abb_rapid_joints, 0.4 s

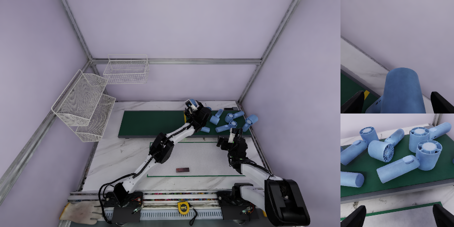R joints -1 65 14 22 4 9, 323 -311 92, 87 -6 -49, -12 -99 -9, 92. L joints -49 156 140 -4 -59 -50, 547 -102 164, 97 19 -16, 25 -81 53, 84. Camera -118 64 894, 63 -1 -78, -1 -100 1
T_ROB_R: MoveAbsJ [-1.2,65.0,14.3,22.0,3.5,8.9], vmax, fine, tool0;
T_ROB_R: g_MoveTo 92.0;
T_ROB_L: MoveAbsJ [-48.6,156.4,140.4,-4.5,-59.1,-49.8], vmax, fine, tool0;
T_ROB_L: g_MoveTo 84.3;

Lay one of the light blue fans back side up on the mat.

T_ROB_L: MoveAbsJ [-48.3,158.4,143.9,-5.6,-55.8,-48.7], vmax, fine, tool0;
T_ROB_L: g_MoveTo 83.2;
